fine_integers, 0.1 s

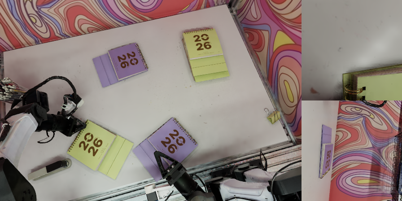R 146 -25 141, 88 46 -7, 2 10 99, 57. L 336 237 20, -6 -50 -86, -60 -67 43, 16. Camera 142 4 790, 28 -7 -96, -25 -97 0
14562,-2523,14075,9037,16385,14573,5676,33550,23736,1957,24813,-8488,1474,1602

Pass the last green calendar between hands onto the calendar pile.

14563,-2523,14078,9040,16383,14575,5690,32581,23322,1121,24772,-8830,882,0
